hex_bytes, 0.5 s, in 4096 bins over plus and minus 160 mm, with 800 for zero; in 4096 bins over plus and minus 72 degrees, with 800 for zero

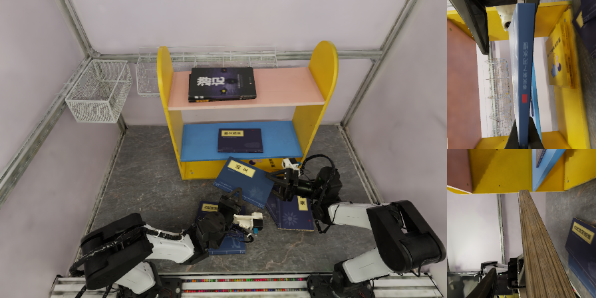R 152 678 423, -97 1 24, 0 100 -4, 56. L 49 692 389, 46 5 89, -9 100 -1, 6. Camera 872, 0 77 64, 100 0 0

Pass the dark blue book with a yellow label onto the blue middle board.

7B980F76A7FF7D57E764A7FF8047FF7FE802806FFF
